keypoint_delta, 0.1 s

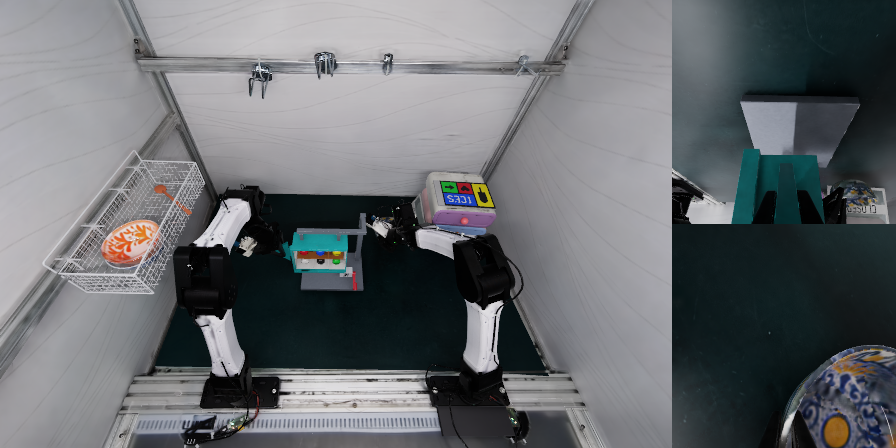R 178 814 619, -35 78 52, 55 -28 79, 9. L -164 721 487, 42 91 -2, 0 2 100, 10. Camera 865, 1 76 64, 100 -1 0

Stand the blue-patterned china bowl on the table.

R500513507498490514490493503 L500500500500499490500500510
